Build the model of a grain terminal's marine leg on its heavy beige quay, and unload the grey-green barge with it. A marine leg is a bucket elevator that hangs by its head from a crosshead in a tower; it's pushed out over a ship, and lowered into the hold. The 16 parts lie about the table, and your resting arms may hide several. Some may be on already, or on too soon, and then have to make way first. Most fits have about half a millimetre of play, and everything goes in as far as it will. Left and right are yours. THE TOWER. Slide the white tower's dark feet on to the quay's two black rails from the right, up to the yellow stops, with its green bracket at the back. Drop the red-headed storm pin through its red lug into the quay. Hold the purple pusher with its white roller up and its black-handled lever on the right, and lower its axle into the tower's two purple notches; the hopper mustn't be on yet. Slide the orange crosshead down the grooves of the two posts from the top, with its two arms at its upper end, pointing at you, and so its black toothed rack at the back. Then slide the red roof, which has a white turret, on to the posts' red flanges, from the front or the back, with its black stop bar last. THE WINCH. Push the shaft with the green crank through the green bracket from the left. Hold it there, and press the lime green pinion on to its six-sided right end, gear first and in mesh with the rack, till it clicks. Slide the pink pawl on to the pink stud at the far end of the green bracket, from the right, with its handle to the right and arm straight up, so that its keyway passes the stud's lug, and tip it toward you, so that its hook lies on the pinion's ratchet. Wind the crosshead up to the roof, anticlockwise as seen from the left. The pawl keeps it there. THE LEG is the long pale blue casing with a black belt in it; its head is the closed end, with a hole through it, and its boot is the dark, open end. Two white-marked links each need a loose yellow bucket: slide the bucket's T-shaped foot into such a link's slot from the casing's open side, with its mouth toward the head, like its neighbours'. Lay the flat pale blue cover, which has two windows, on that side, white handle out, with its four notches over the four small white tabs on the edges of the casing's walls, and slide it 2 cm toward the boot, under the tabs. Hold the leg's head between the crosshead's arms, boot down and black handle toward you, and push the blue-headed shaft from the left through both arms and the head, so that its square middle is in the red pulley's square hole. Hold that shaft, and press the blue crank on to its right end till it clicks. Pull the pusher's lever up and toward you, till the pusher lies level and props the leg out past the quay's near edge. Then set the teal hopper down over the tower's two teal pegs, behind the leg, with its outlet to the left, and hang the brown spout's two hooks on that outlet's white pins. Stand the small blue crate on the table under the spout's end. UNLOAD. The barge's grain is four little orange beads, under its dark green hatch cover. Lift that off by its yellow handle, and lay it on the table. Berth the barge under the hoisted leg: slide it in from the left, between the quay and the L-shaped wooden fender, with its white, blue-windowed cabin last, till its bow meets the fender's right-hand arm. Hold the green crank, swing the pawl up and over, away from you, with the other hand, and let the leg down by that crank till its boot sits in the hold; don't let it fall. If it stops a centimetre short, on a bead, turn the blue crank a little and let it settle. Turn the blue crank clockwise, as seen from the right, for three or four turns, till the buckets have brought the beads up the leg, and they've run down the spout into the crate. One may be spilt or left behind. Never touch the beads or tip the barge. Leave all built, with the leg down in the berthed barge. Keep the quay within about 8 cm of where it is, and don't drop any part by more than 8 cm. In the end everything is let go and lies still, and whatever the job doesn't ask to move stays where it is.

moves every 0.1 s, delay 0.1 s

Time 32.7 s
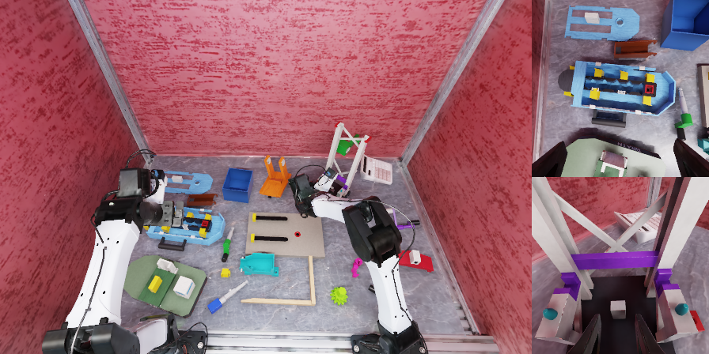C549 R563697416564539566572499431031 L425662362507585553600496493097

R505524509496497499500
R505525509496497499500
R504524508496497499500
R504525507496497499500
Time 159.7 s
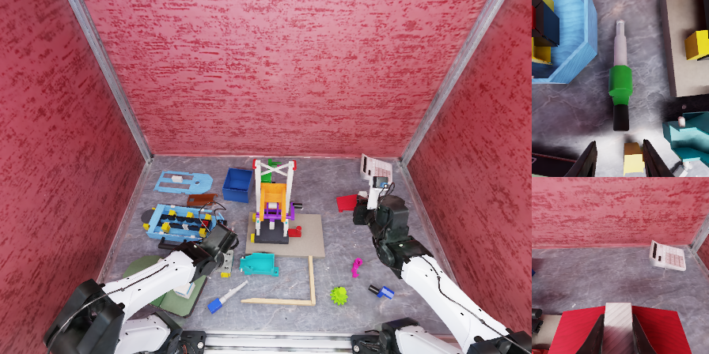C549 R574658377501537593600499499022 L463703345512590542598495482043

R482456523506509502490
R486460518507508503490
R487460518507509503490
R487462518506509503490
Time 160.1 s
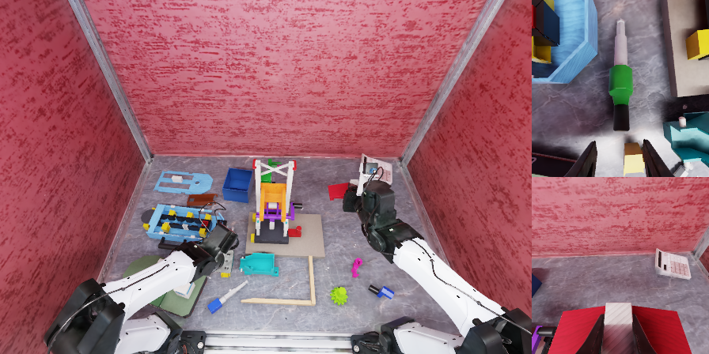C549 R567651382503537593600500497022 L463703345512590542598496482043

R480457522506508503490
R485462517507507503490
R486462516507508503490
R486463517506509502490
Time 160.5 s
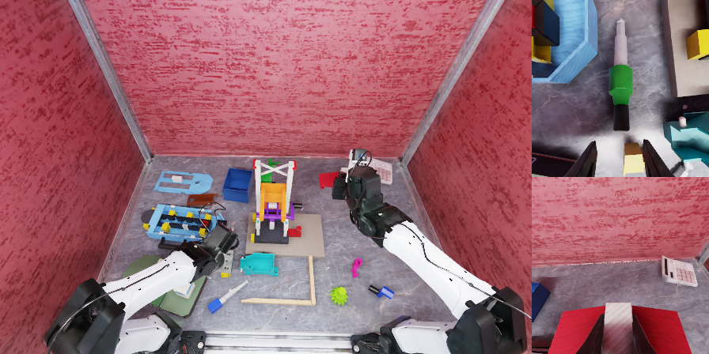C549 R559644388504537593600500495022 L463703345511590542598496482043

R479458521506508503490
R484463517506507503490
R486464515506508503490
R485464516505508503490
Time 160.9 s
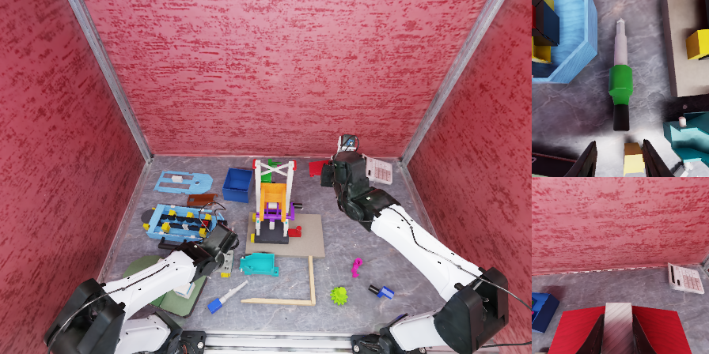C549 R551636393505536593600501494022 L463703345512590542598496482043

R479460520506508503490
R485466516506507503490
R485468513505507502490
R483468513504508502490
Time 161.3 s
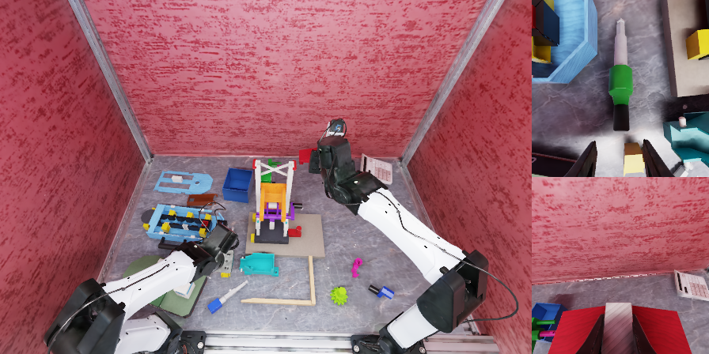C549 R542629398506535593600501493022 L463703345512590542598496482043

R475463516505507502490
R483471511505506502490
R483478505504505501490
R479481500503505500490
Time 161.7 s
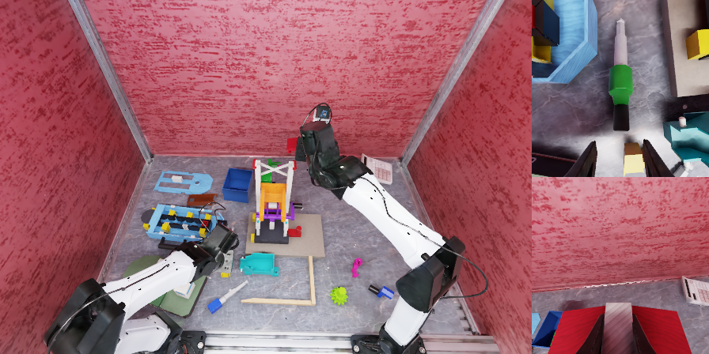C549 R533622403506534594600502493022 L463703345512590542598496482043

R470477501504504500490
R462479497504502500490
R464484494503502499490
R470487494503502499490
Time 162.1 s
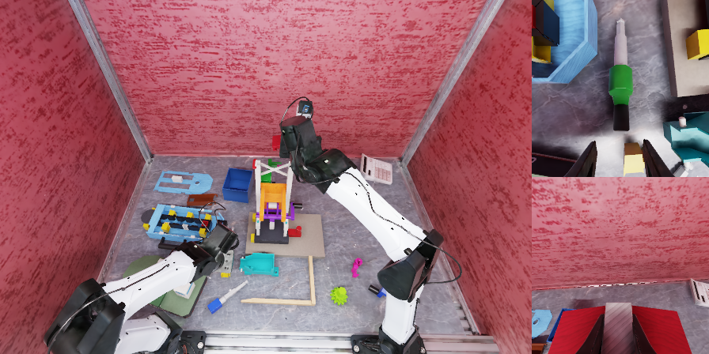C549 R520618402504535594600500496022 L463703345512590542598496482043

R478489496503503499490
R484490497504504499490
R488489498504505500490
R490489498504505500490
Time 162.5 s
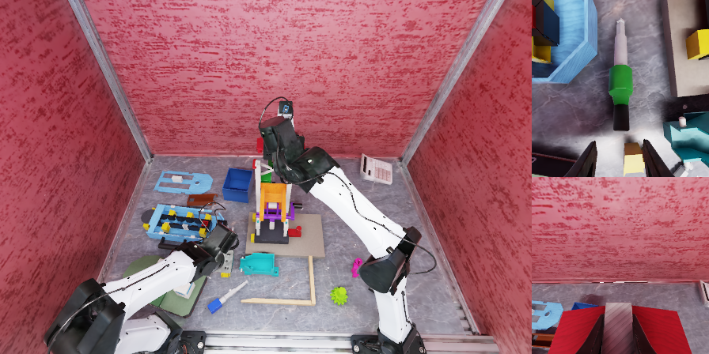C549 R511617400501536593600498500022 L463703345512590542598496482043

R493489499504505501490
R499494498504505501490
R503497498504505501490
R505499498504506502490
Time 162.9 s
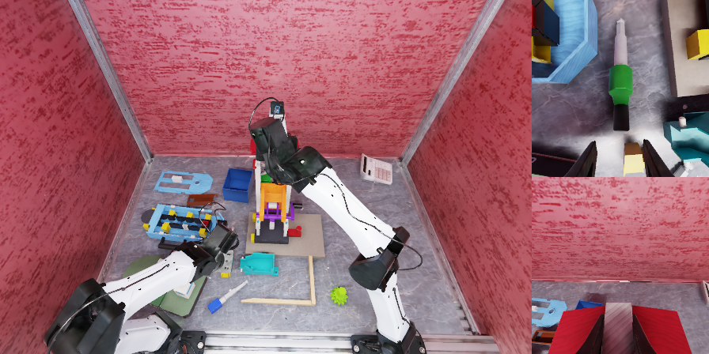C549 R506618399501536593600495501022 L463703345512590542598496482043

R505491496506505504490
R507479494509505507490
R508473493511505508490
R509466494511506509490
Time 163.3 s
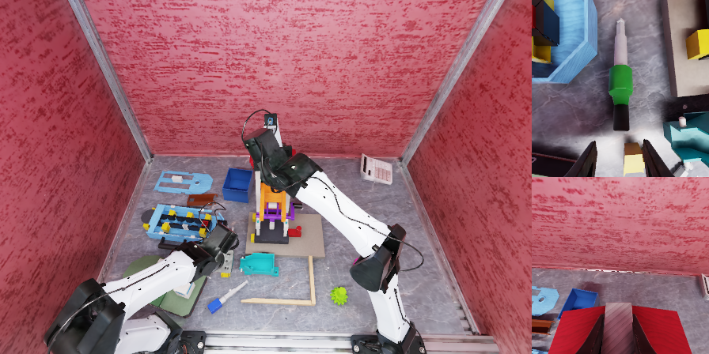C549 R504628398503541591599490502022 L463703345512590542598496482043

R509463496511506509490
R509464498511506509490
R509465499510506508490
R509466499510506508490
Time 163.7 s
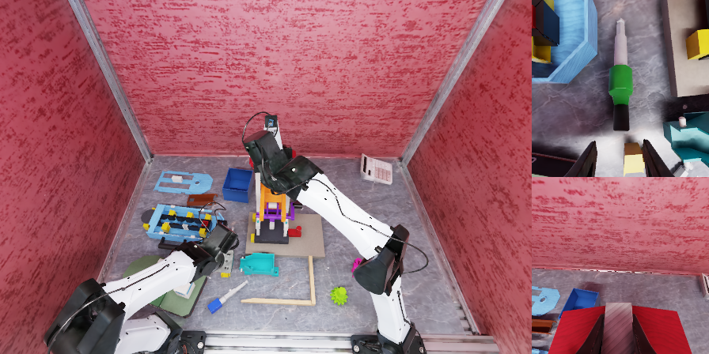C549 R504628397503540591600491501022 L463703345512590542598496482043

R509467498510505508490
R508468498509504507490
R507474498507503506490
R504488499504502503490
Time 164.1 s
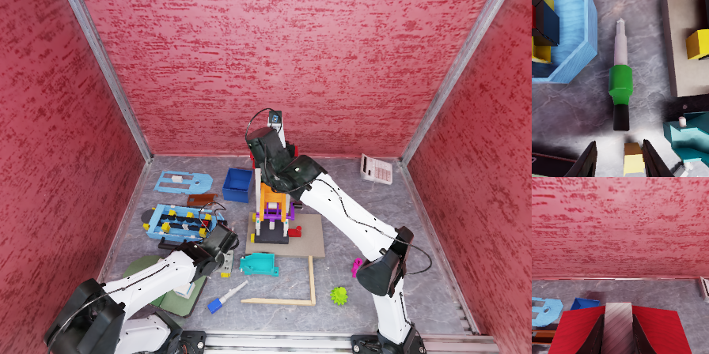C549 R506620397504534594600496497022 L463703345512590542598496482043

hold
R497509502
R497511502497499497490
R497512502497499497490
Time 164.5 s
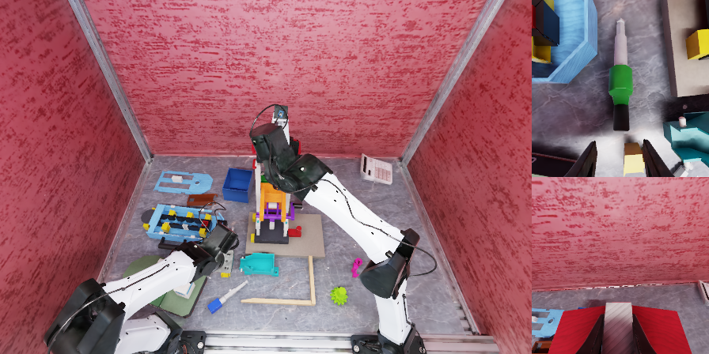C549 R507616396504530595600500495022 L463703345512590542598496482043

R496511502497499497490
R497511502497499497490
R497511502498499497490
R496509502
R496509502
R497507502
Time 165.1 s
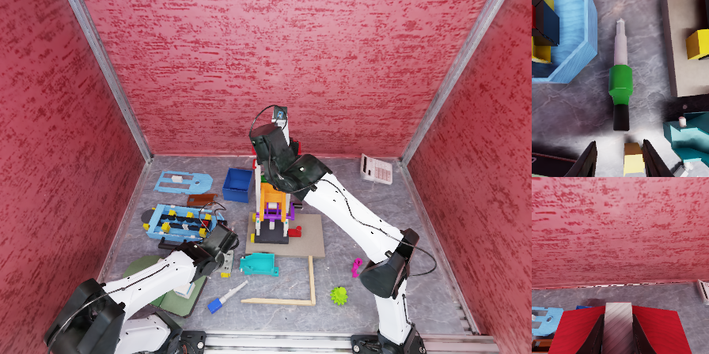C549 R507617396505531595600499495022 L463703345512590542598496482043

R498505501
R498502500
hold
R499498500
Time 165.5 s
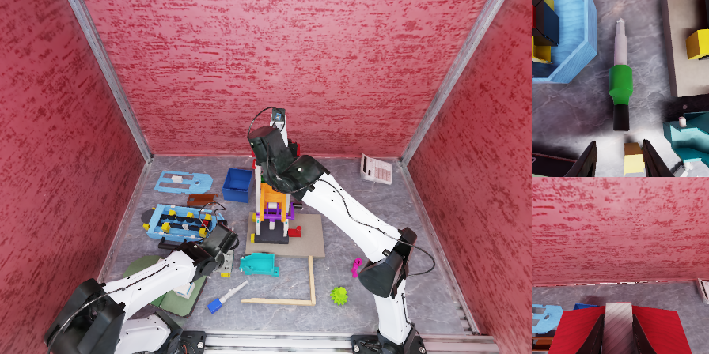C549 R507619397505532595600497496022 L463703345512590542598496482043

R499498500
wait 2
R499499497499500501490
R499500494498500501490
R500500494
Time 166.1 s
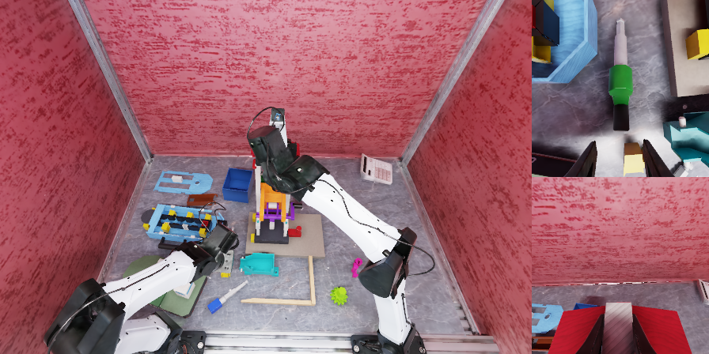C549 R506619397504532595600497496022 L463703345512590542598496482043

R501499495
R502497497
R503497498
R503496498
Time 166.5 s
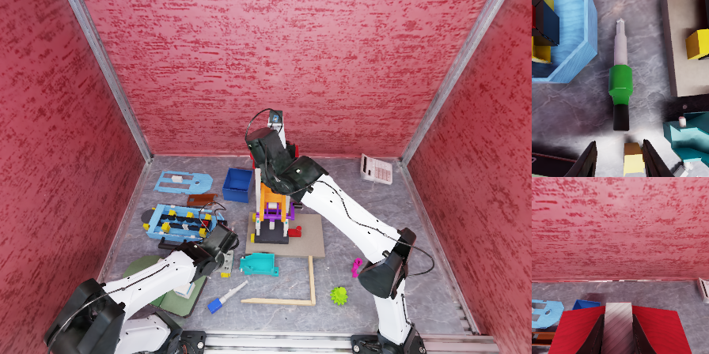C549 R506620396504533594600496497022 L463703345512590542598496482043

R503496498
R503495499
R502496499
R501498500
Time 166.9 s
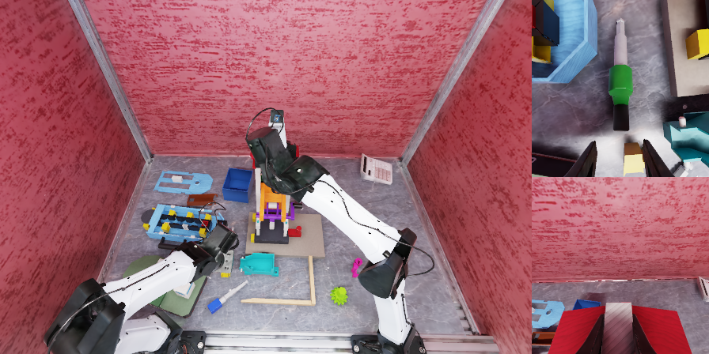C549 R506619395504534594600497497022 L463703345512590542598496482043

hold
hold
hold
hold
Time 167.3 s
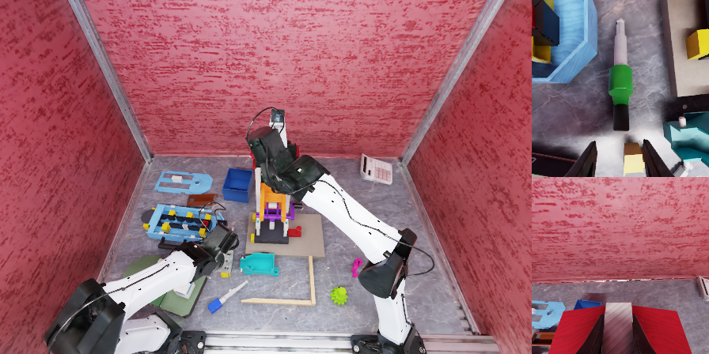C549 R506619395504534594600498496022 L463703345512590542598496482043

R500499499
R501499498
R501499497
R501499496
R501499496
R501499497
R502499497
R502499497
R502499497
R502499498
R503497498
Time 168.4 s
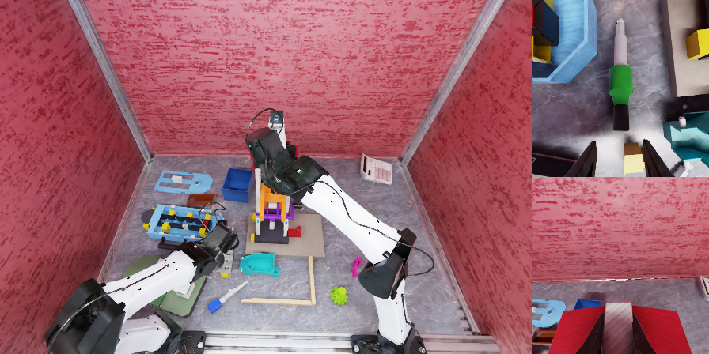C549 R506620395504534594600497497022 L463703345512590542598496482043

R504495499
R504494498
R503495499
R503495498
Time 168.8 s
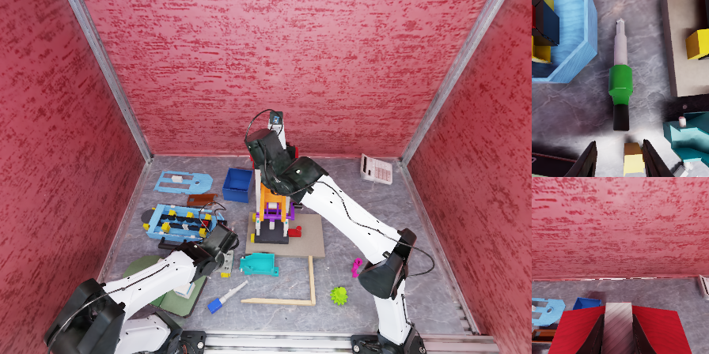C549 R506620394504535594600497497022 L463703345512590542598496482043

R502496497
R501497497
R500498497
R499498495
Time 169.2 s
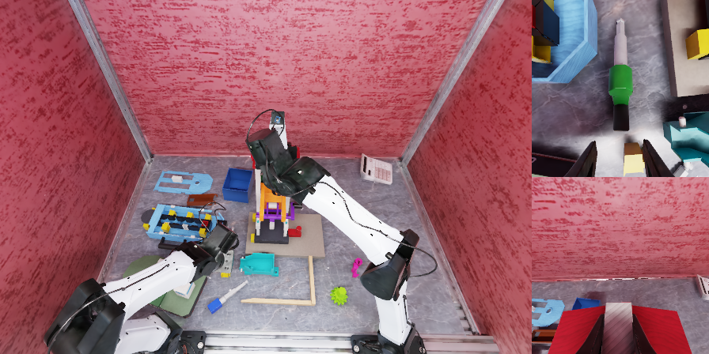C549 R506620394504534594600497496022 L463703345512590542598496482043

R499499493
R500498493
R500498492
R500498492
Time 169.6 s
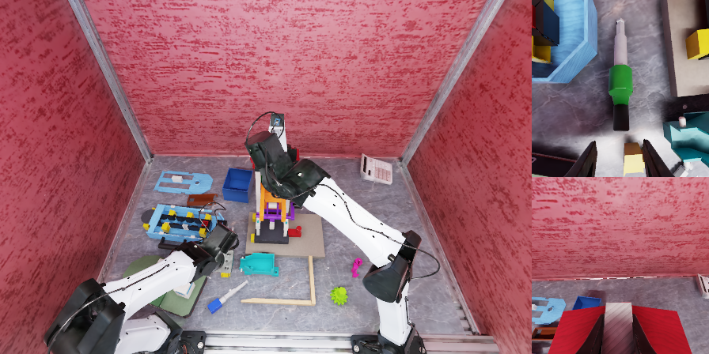C549 R506620392504534594600497497022 L463703345512590542598496482043

R501498494
R500498493
R501498492500500500490
R500498493
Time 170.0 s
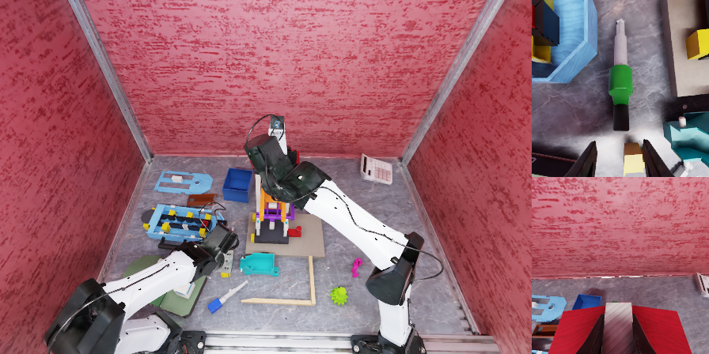C549 R506620389504534594600497497022 L463703345512590542598496482043

R501498492
R501499492
R501499492
R501499492
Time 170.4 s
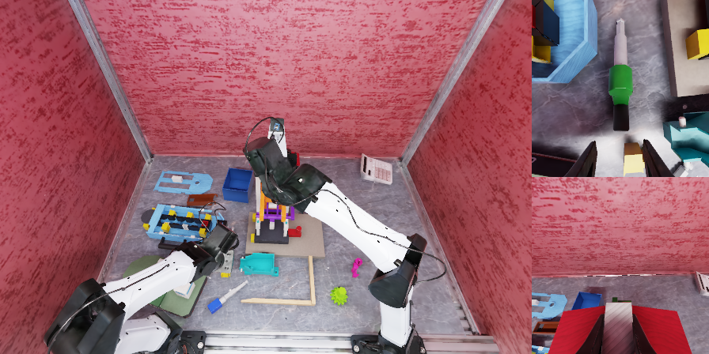C549 R506620387504534594600497497022 L463703345512590542598496482043

R501499492
R501499493
R500499492
R501499492
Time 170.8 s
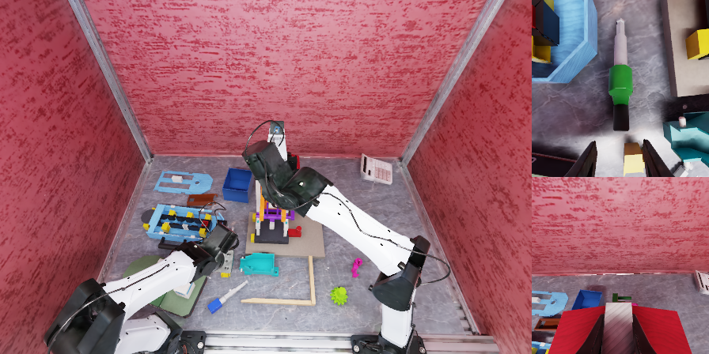C549 R506620385504534594600497497022 L463703345512590542598496482043

R501499493
R501499495
R501499497
R500499497
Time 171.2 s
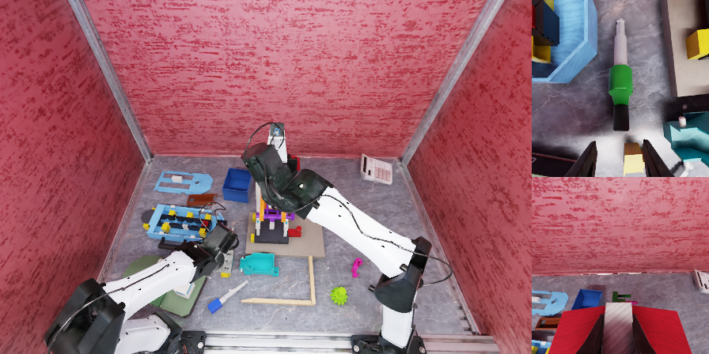C549 R506620383504534594600497497022 L463703345512590542598496482043

R500499497
R500499497
R500499497
R500499498
R500499498
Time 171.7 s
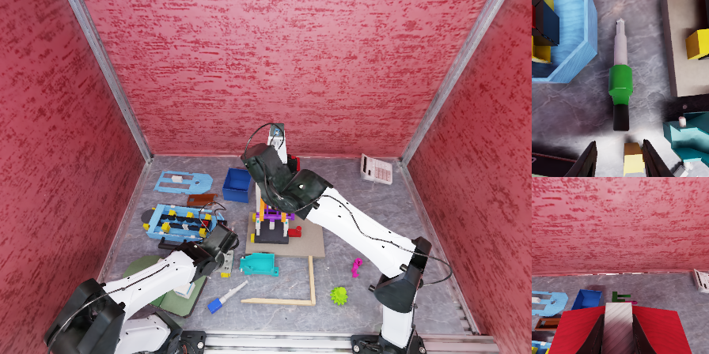C549 R506620383504534594600497496022 L463703345512590542598496482043

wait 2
L500508504
L501515506
L501516506
L502514508
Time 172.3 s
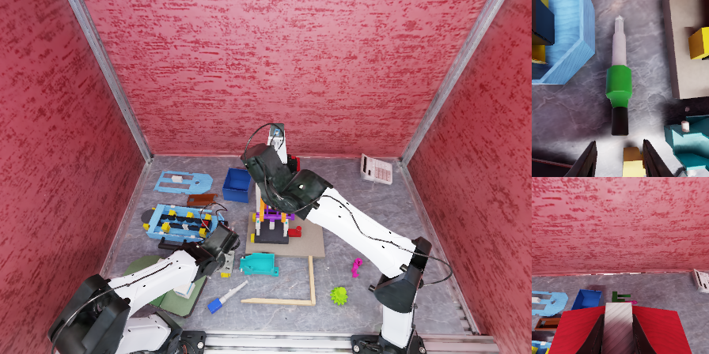C549 R506620383504534594600497496022 L464706346511590541598496482043

L502509511
L502508512
L500507510
L499504507
